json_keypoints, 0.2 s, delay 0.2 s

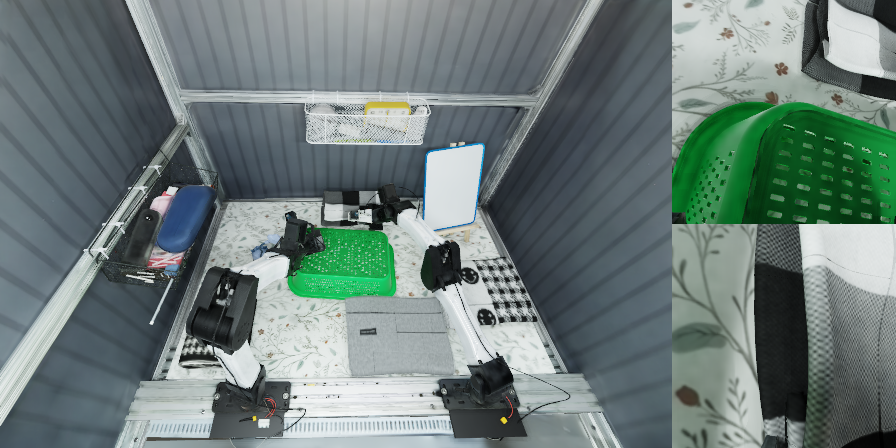R 613 -33 19, 42 54 -73, 86 2 51, 10. L 447 176 103, 76 -16 -64, 10 -93 34, 90. Camera -131 90 864, 65 -1 -76, -1 -100 1
{"right": {"points": [562.6, -98.0, 107.1, 599.6, -33.5, 11.7, 625.5, -32.9, 27.0]}, "left": {"points": [356.1, 194.4, 179.5, 452.1, 124.3, 122.1, 441.4, 227.0, 84.2]}}

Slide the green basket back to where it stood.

{"right": {"points": [562.6, -98.0, 105.4, 602.9, -32.0, 13.1, 620.2, -31.5, 23.1]}, "left": {"points": [355.9, 194.5, 179.5, 451.9, 124.4, 122.0, 441.2, 227.2, 84.2]}}
